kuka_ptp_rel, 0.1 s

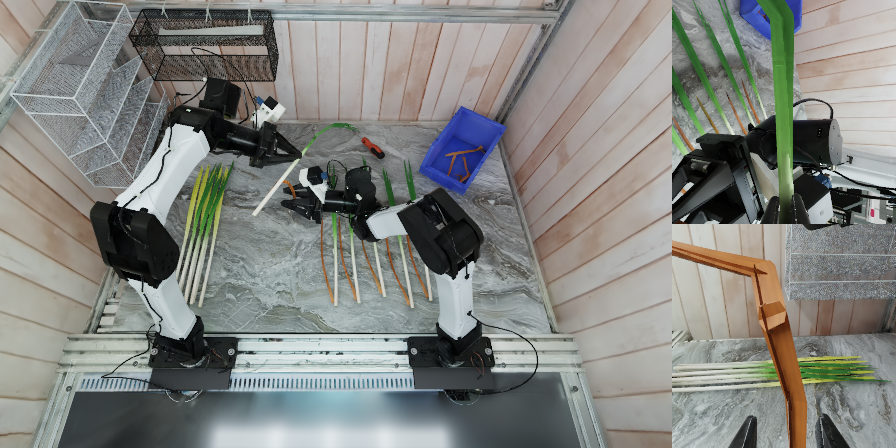R joints 36 117 57 59 -49 -1, 336 87 171, 10 99 -1, 99 -10 -1, 31. L joints -14 106 104 -57 60 -20, 374 59 283, 4 -90 -44, -23 -44 87, 8. Camera -140 -26 895, 48 -1 -88, 0 -100 1

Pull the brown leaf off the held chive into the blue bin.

R: PTP_REL {A1 0.01, A2 -0.01, A3 -0.15, A4 0.13, A5 0.00, A6 0.00}
R: GRIP(31.8)
L: GRIP(5.2)
